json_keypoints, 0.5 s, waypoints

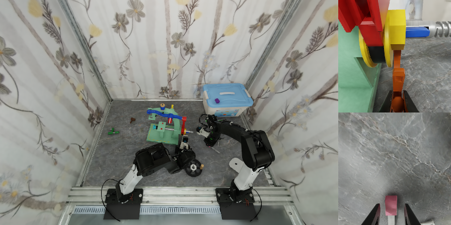R 308 -215 29, 5 4 -100, 75 -66 1, 32. L 314 -42 39, 95 -14 -28, -16 -99 -3, 14. Camera -126 60 897, 63 0 -78, 0 -100 0
{"right": {"points": [301.4, -219.7, 148.3, 288.1, -198.0, 28.1, 327.2, -232.3, 28.9]}, "left": {"points": [199.6, -24.8, 72.4, 310.9, -59.0, 38.6, 316.3, -25.0, 39.5]}}

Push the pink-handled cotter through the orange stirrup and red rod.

{"right": {"points": [303.0, -218.0, 135.1, 286.3, -197.5, 15.3, 324.9, -231.6, 15.2]}, "left": {"points": [199.7, -24.8, 72.5, 312.0, -52.0, 38.8, 315.2, -32.0, 39.3]}}
